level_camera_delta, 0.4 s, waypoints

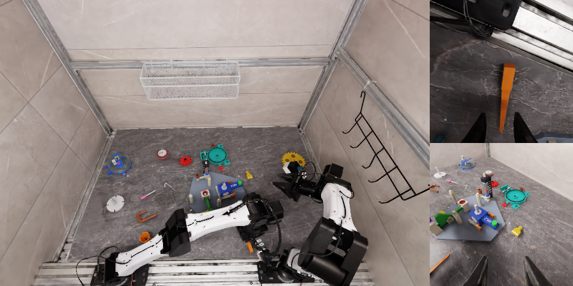R 246 709 392, -74 42 53, 58 0 81, 40. L 129 843 224, 3 100 -7, -93 0 -37, 29. Camera 896, -1 77 64, 100 1 0

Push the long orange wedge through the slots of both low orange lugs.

R500500500500499499499 L496496500502501501499
